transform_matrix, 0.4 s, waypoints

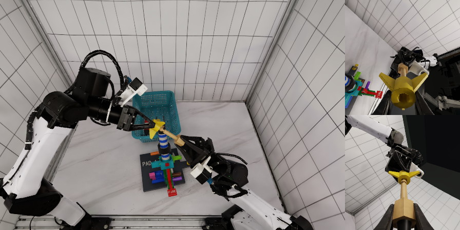R 175 -89 404, 21 81 55, 25 -59 77, 25. L 199 7 465, -4 -91 -40, -69 -26 67, 29. Camera -123 -60 886, 65 0 -76, 0 -100 0
right matrix: -0.943 0.255 0.215 0.175 0.025 -0.588 0.808 -0.089 0.332 0.768 0.548 0.404; gripper: 0.025
left matrix: 0.720 -0.693 -0.044 0.199 -0.310 -0.264 -0.913 0.007 0.621 0.671 -0.405 0.465; gripper: 0.029

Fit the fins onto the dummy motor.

right matrix: -0.943 0.256 0.214 0.175 0.024 -0.588 0.809 -0.089 0.333 0.767 0.548 0.403; gripper: 0.014
left matrix: 0.723 -0.690 -0.043 0.198 -0.310 -0.267 -0.912 0.002 0.618 0.673 -0.407 0.460; gripper: 0.018
